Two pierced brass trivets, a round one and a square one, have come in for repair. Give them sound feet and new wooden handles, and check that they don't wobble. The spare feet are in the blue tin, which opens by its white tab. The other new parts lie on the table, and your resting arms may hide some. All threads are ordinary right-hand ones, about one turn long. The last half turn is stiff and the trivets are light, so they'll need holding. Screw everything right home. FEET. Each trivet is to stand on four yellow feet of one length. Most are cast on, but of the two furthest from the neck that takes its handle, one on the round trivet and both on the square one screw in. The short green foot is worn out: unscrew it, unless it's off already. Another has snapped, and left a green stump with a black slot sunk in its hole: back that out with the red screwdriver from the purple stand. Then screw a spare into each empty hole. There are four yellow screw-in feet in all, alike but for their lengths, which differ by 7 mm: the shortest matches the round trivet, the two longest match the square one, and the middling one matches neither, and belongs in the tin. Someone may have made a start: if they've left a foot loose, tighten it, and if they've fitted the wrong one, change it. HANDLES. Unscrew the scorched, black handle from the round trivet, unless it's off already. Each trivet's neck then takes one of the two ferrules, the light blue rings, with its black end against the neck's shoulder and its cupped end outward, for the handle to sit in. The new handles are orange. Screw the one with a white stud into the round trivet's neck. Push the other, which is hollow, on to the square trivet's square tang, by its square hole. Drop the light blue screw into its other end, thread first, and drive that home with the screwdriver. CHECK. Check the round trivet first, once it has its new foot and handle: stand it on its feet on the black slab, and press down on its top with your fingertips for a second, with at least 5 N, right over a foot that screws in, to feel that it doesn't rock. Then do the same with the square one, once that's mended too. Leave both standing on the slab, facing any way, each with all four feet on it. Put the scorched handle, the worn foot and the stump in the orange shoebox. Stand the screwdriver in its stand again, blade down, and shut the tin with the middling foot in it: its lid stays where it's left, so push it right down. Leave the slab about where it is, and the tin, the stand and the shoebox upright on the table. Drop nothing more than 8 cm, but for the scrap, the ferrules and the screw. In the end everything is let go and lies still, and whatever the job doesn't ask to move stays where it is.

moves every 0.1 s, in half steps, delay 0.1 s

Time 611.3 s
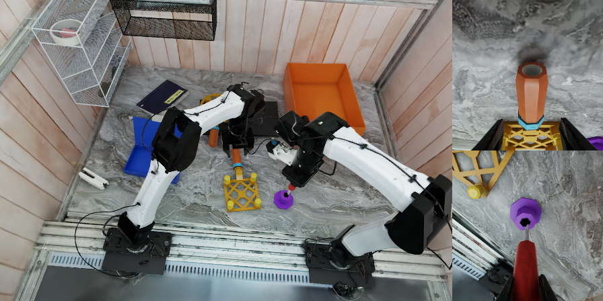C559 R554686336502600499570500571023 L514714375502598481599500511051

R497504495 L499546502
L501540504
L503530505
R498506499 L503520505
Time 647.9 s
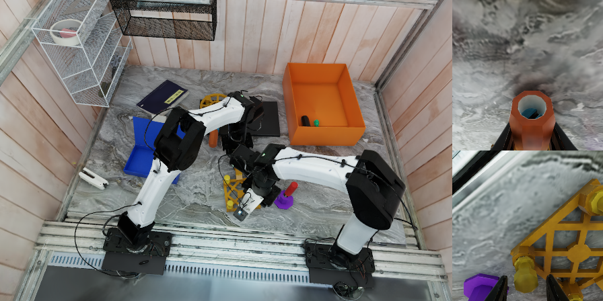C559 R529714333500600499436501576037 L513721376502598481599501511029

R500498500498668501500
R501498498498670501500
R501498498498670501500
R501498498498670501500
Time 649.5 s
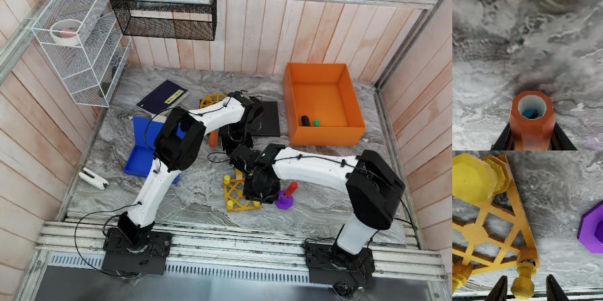C559 R529714333499600498598501480037 L513721376502598481599501511029

R501498498500508500500
hold
hold
hold
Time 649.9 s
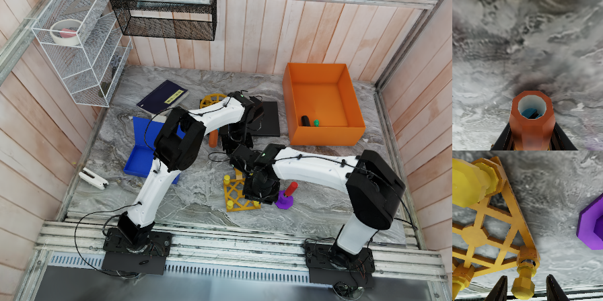C559 R529714333499600498597501476037 L513721376502598481599501511029

hold
R501498498500540500500
R501498498498584499500
R501500498498618499500
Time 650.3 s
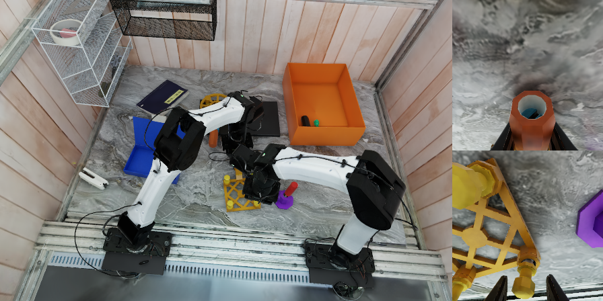C559 R529713333498600498593501463037 L513721376502598481599501511029

R501500498496638499500
R497500495498604499500
R493500490498566499500
R493500490498532499491
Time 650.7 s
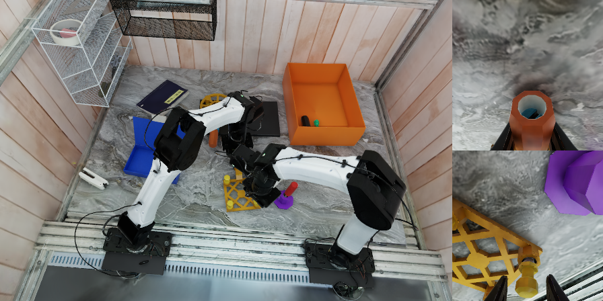C559 R529713333498600498561500421037 L513721376502598481599501511029

R494500492500516500491
R497500497500508500482
R499500498500504500482
R499500498500500500485
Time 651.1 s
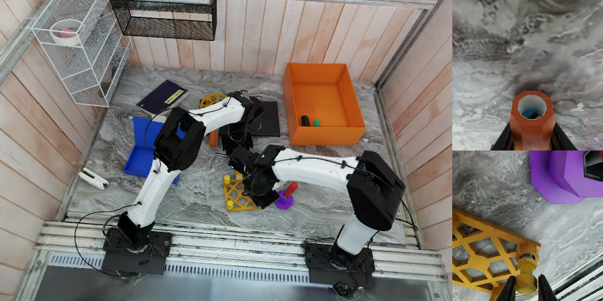C559 R528713333498600498555500417020 L513721376502598481599501511029

R499502498500498500487
R499500498500498500492
R499500498500498500492
R499500498500498500492
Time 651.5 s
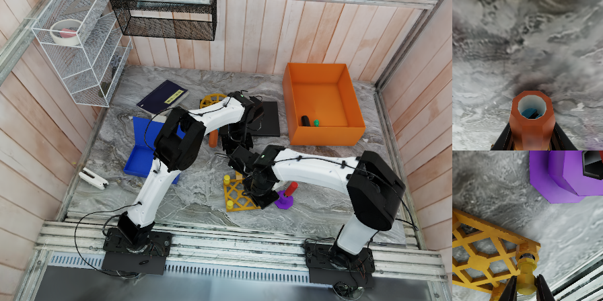C559 R528713332498600498555500417020 L513721376502598481599501511029

hold
R504502501
R508502502
R511502505
R515502506
R513504506
R512504503
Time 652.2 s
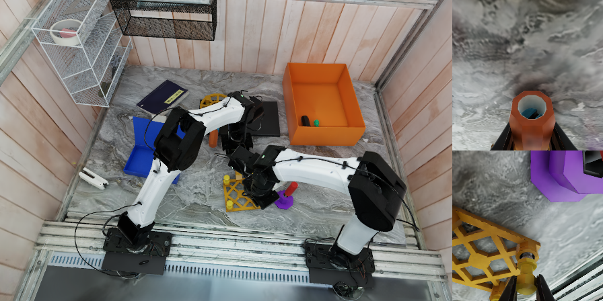C559 R528713332497600499556500417020 L513721376501598481599501511029

R510502503501456498490
R510502503501410498490
R510500503502374499490
R508498502502354499490
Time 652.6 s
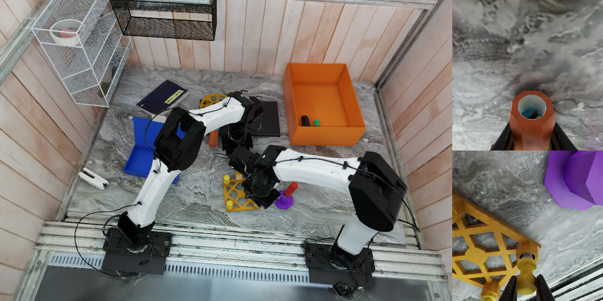C559 R528713332498600498578501438019 L513721376501598481599501511029

R507496504504344499490
R505496504504340499490
R505494506504338499490
R504494507504336499490
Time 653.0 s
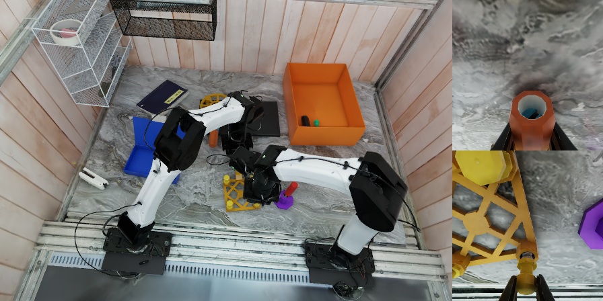C559 R529713331499600498600502507019 L513721376501598481599501511029

R504494507504336501490
R502494509506336502490
R499492510506334502490
R499492510506334502490
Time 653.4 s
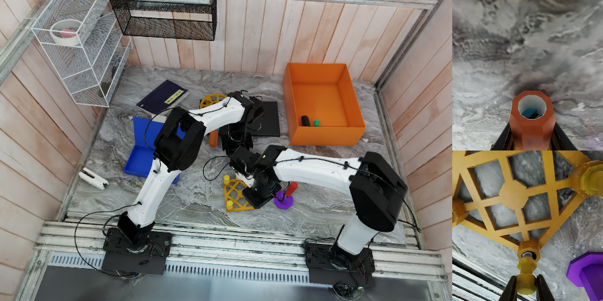C559 R529712331500600498566502575019 L513721376501598481599501511029

R497492510503334503490
R497492510503334503490
R495490509503336503490
R496490507503336503490
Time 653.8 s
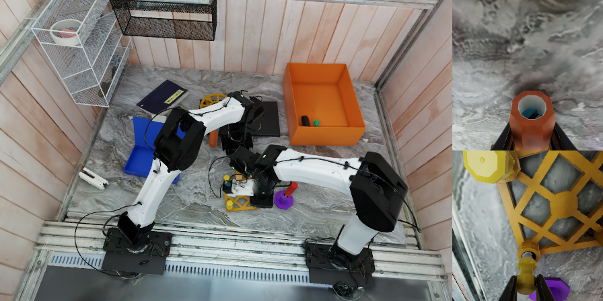C559 R530712331501600499493501600019 L513721376501598481599501511029

R494492505501380504490
R496492505499424504490
R495494503499460504490
R495494503499480504490
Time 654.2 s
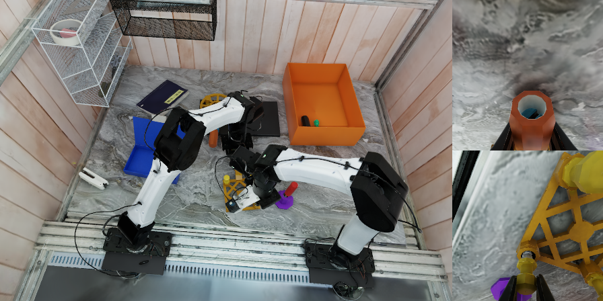C559 R530712332501600500448500585019 L513721376501598481599501511029

R495494503497490503490
R495494503497494503490
R495494503
R498496501
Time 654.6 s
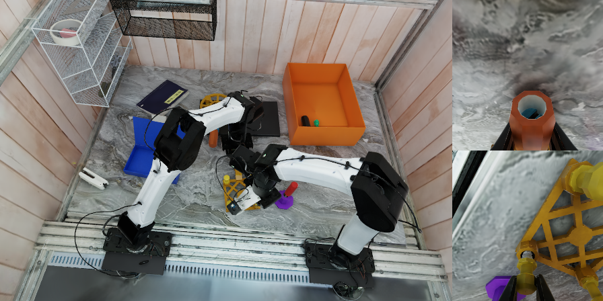C559 R530711332500600500443500582019 L513721376501598481599501511029

hold
hold
hold
hold
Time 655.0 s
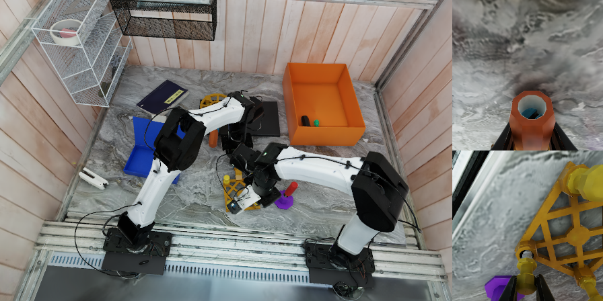C559 R530711332499600499443500582019 L513721376501598481599501511029

R500490500 L500500500501500498520
R500480500 L500500500501500498520
R500470500 L500490500500500500514
R502466499 L498478499
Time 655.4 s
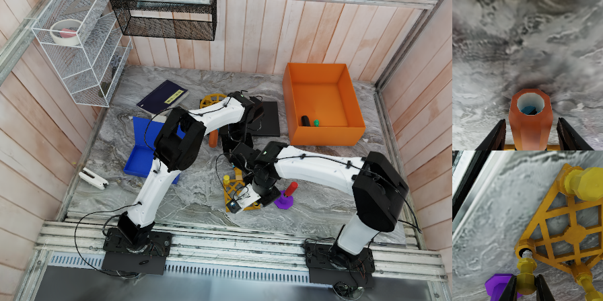C559 R529709333499600499443500582019 L513721376502598482599500511047

R505476497 L498460499
R507488496 L498442499
R507498496 L491422495504500499500
R506500495 L480410490506502500500
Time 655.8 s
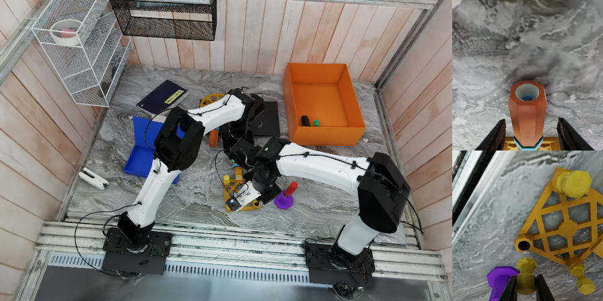C559 R529706332499600499443500582019 L514716377502598482599500511047

R503486497 L455414483516504501492
R502474499 L433422480527508500492
R498462501503508505490 L401444475541514502490
R495458503504512507490 L389460482554520499494
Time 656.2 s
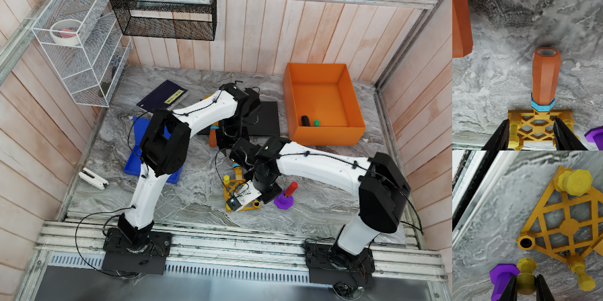C559 R529703333499600499443500582019 L505705370502599490600499509038

R491466503508534523490 L371474491568524497492
R483472508511552534490 L364480502577526493495
R476482512511568549490 L362486509583526493495
R466488517510578559490 L364488514587528494500
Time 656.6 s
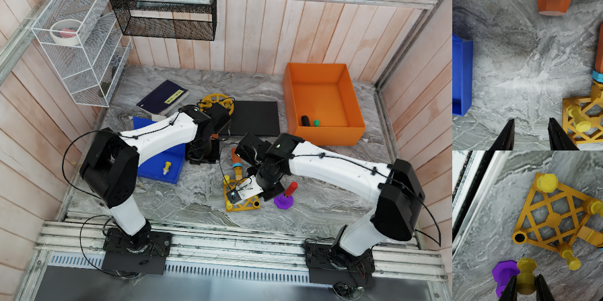C559 R528697332486599505460490591019 L479703360504599517600496499030

R453490526505582568490 L374496517587528496500
R443486531503584576490 L378502518586528498500
R435480537499580583490 L402506521575528501500
R432476538495578588490 L423506521565528505500
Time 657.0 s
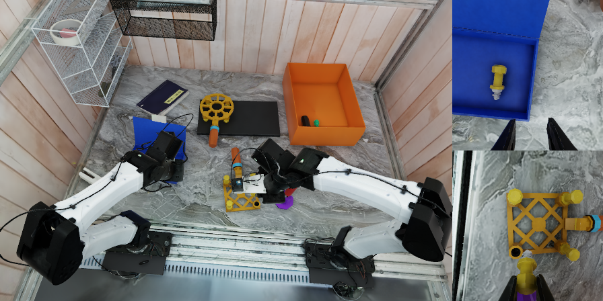C559 R525697333462591517502483598019 L455708356510585551599494491028

R434472539492566583490 L460496524549528504500
R438466540491556579490 L479494521536526504500
R446464536495542565490 L500488521526522504500
R455466533499530552490 L508484521520518504500
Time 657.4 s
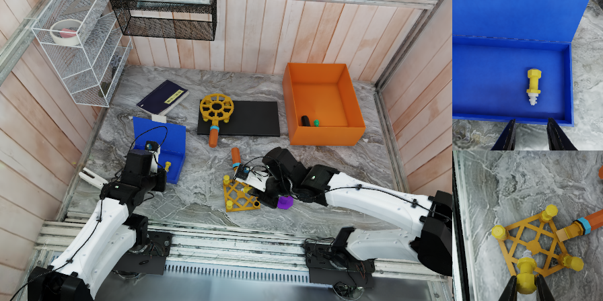C559 R520697336442577526535494594019 L448710356513575565599497484028

R464468525501520538490 L511484520514514502500
R473474521505512526490 L507484519512510501500
R480480517505508518490 L505486518512506501500
R486486513506506514490 L503486518512504501500
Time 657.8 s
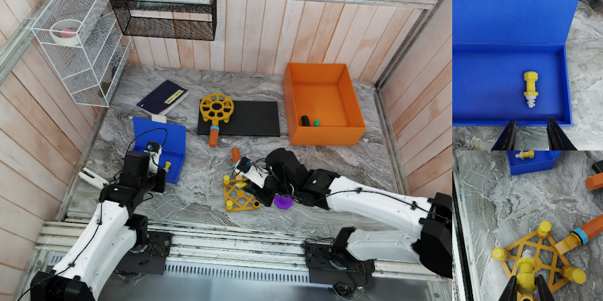C559 R517694337436571530541500591019 L449709357515574566598498479028

R488490511505504512490 L502488515510504501500
R488490511505504510490 L502492509506502502500
R489490509505504510490 L501496504
R491490510506502508490
